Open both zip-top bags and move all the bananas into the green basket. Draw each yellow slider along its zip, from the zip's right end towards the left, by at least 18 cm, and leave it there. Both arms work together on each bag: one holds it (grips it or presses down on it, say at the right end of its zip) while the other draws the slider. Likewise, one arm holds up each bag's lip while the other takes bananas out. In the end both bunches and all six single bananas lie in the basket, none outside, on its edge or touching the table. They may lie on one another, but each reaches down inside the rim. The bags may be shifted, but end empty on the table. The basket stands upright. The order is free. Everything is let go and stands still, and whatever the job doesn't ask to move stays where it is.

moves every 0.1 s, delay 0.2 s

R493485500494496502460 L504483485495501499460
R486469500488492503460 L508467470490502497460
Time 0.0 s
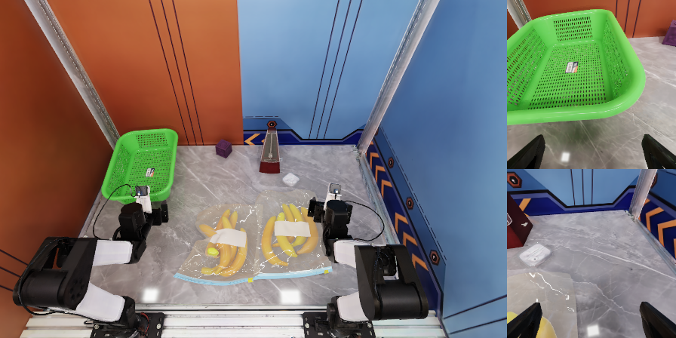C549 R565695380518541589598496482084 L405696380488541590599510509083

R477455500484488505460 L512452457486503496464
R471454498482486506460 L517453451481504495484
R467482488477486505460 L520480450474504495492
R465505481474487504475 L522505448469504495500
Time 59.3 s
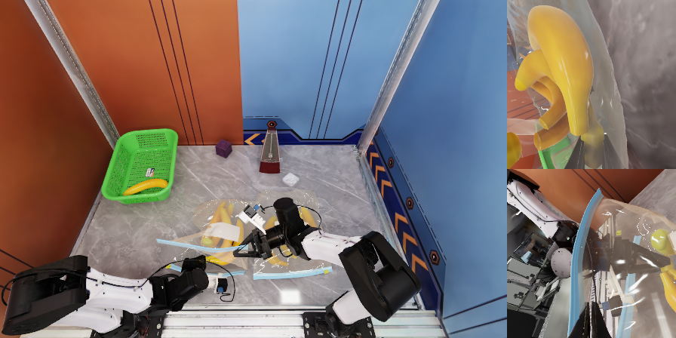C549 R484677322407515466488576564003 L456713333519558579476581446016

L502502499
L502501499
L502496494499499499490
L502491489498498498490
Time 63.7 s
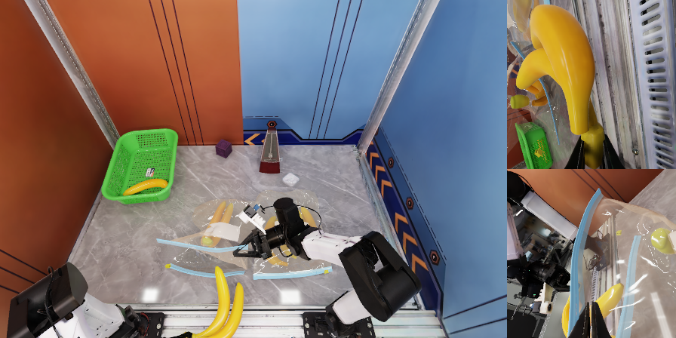C549 R484677322407515466489576564003 L457698275531568566484572433015

hold
hold
L504489491495503502490
L508477483491506504490
L510469478488509506490
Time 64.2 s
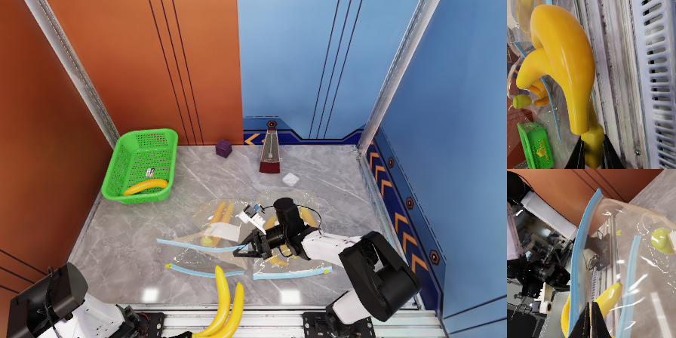C549 R484677322407515466489576564003 L458697274533569565483572432015

L508465480487511508490
L503465485488512511490
L502466488489513512490
L502463492489513510490
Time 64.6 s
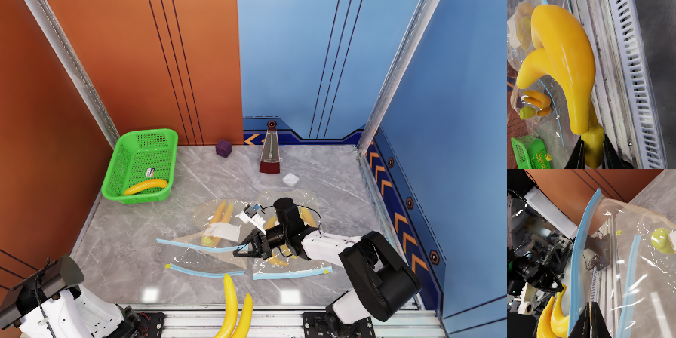C549 R484677322407515466489576564003 L462685268538576553476563426015

L502463495490514509490
L502461497490515508490
L501473497492512507490
L502474501493511505490
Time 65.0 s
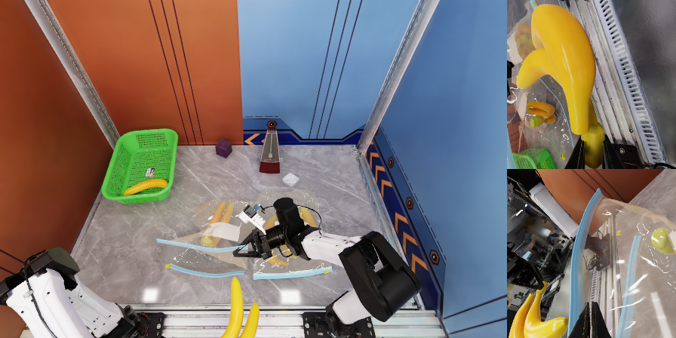C549 R484677322407515466489576564003 L464672266539583541465554423016

L503473505493511504490
L507464508492511502490
L506471504492510501490
L507473507494510500490
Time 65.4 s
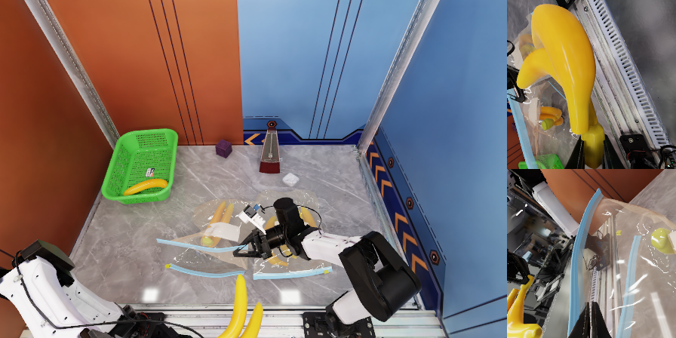C549 R484677322407515466489576564003 L466660270540585533458549424016

L508476512495509500490
L512470518495508498490
L512475510495508497490
L513477512496507497490
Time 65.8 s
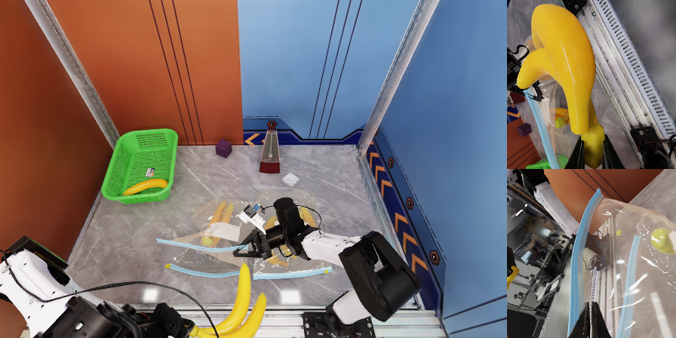C549 R484677322407515466489576564003 L467653276540586531456548424016

L515481517498506497490
L519478526499503496490
L518483516498505497490
L520485516499505496490
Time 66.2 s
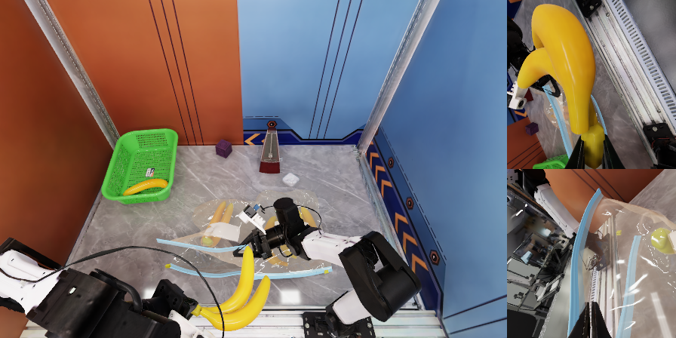C549 R484677322407515466489576564003 L469645286541585533457550425016

L522488521499504497490
L525486529500501496490
L525487520499502494490
L526488520500503493490
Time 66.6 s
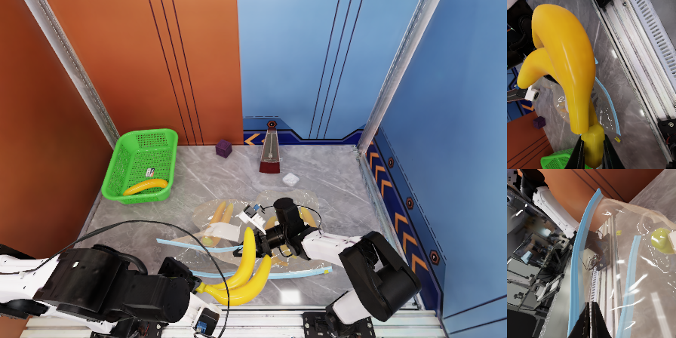C549 R484677322407515466489576564003 L471642297538585537459551424016

L525489525500503493490
L527486535501501492490
L526487525500502492490
L526488525501503492490
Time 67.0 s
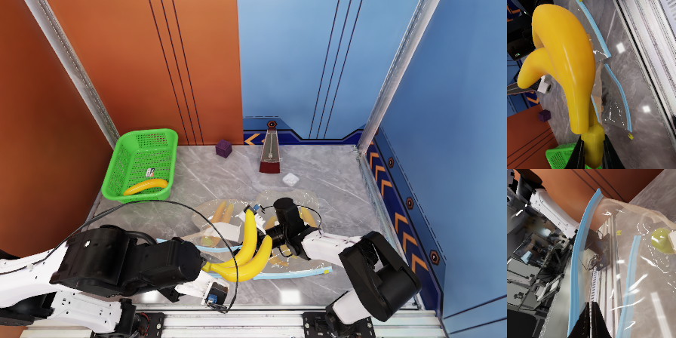C549 R484677322407515466489576564003 L472640306536584540462553424015

L525489529501503491490
L525489539502501491490
L525489529502503491490
L526489530502504491490
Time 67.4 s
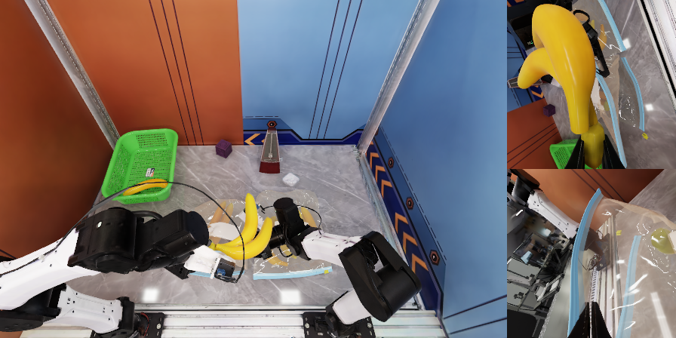C549 R484677322407515466489576564003 L473640316533584544465554423016

L524489534503503490490
L521489543503501490490
L522490532503502490490
L521490533504503490490
